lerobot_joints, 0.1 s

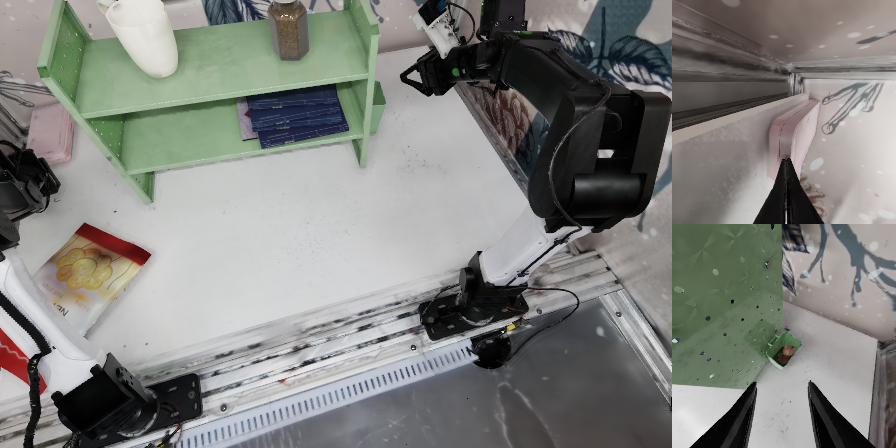R joints -16 88 70 -25 -38 -30, 427 -324 224, 71 43 -55, 51 -86 -1, 50. L joints 21 138 86 25 13 -83, 595 498 31, 88 11 -47, 46 5 88, 3. Camera -126 7 714, 47 -15 -87, -29 -96 0
{"right_j1.pos": -15.6, "right_j2.pos": 88.1, "right_j3.pos": 69.8, "right_j4.pos": -25.1, "right_j5.pos": -38.3, "right_j6.pos": -30.4, "right_grip.pos": 55, "left_j1.pos": 21.4, "left_j2.pos": 138.4, "left_j3.pos": 86.3, "left_j4.pos": 24.7, "left_j5.pos": 12.7, "left_j6.pos": -83.0, "left_grip.pos": 3}

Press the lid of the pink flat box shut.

{"right_j1.pos": -15.6, "right_j2.pos": 88.1, "right_j3.pos": 69.8, "right_j4.pos": -25.1, "right_j5.pos": -38.3, "right_j6.pos": -30.4, "right_grip.pos": 54, "left_j1.pos": 20.7, "left_j2.pos": 141.0, "left_j3.pos": 88.8, "left_j4.pos": 21.4, "left_j5.pos": 12.4, "left_j6.pos": -83.8, "left_grip.pos": 3}
